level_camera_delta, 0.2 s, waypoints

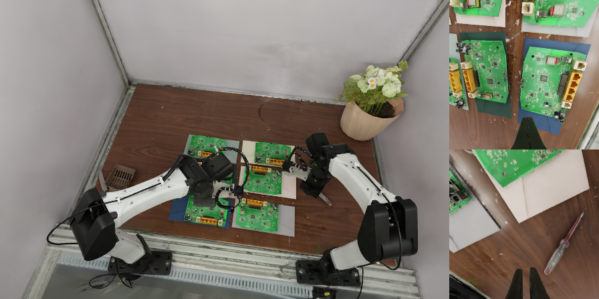R 307 874 384, 0 100 -1, 60 0 80, 8. L -39 837 354, 9 97 23, -4 24 -97, 2. Camera 959, 1 84 54, 100 -2 0

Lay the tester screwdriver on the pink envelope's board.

R533498502500512499501 L462501497488487501501
